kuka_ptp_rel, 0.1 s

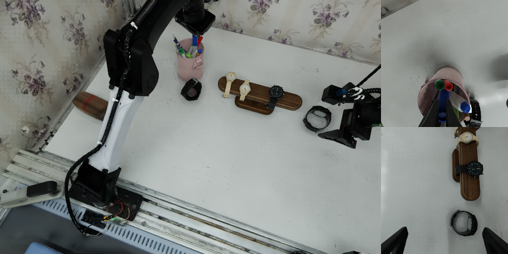R joints 2 93 76 -57 -33 -85, 335 -188 164, 22 57 -79, 97 -1 26, 94. L joints -12 141 153 -83 -4 11, 521 217 163, 33 2 -94, -33 -94 -13, 11. Camera -100 14 714, 47 17 -87, 33 -94 -1

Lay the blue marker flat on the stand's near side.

R: GRIP(94.2)
L: PTP_REL {A1 -0.26, A2 -1.46, A3 1.12, A4 -0.87, A5 -0.12, A6 -0.10}
L: GRIP(6.6)
